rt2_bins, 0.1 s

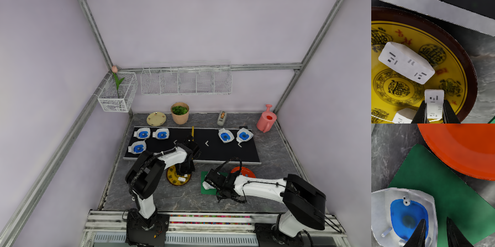R 198 -52 24, 38 -1 -92, -72 -63 -29, 25. L 250 146 25, -2 0 -100, 29 -96 0, 19. Camera -100 89 894, 64 8 -76, 9 -100 -3

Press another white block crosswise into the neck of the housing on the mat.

0 129 129 137 135 125 129 184 127 129 129 128 128 129 255
